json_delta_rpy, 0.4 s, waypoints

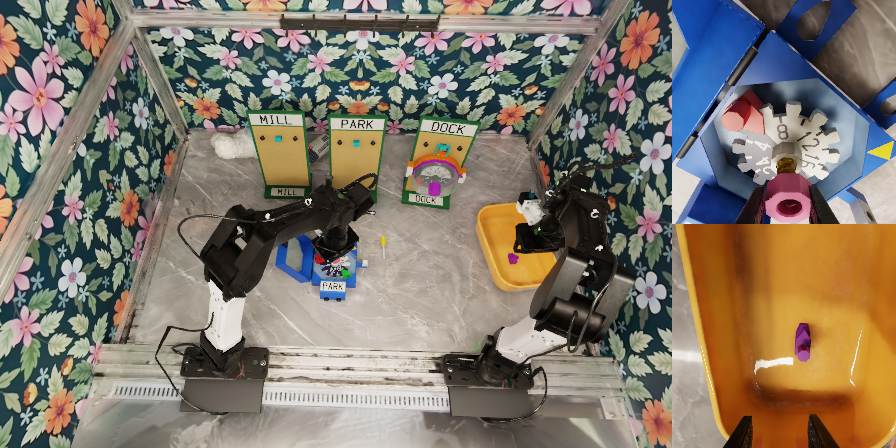R 273 -410 118, 13 4 -99, 12 -99 -3, 33. L 263 56 67, -1 0 -100, 60 -80 -1, 25. Camera -187 37 990, 51 2 -86, 3 -100 0

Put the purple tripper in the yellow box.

{"right": {"position": {"x": -3.6, "y": 51.0, "z": 23.1}, "rotation": {"roll": 0.2, "pitch": -6.1, "yaw": 15.0}, "grip": 0.37}, "left": {"position": {"x": -1.0, "y": 1.5, "z": -4.1}, "rotation": {"roll": 0.2, "pitch": 0.2, "yaw": 0.0}, "grip": 0.21}}
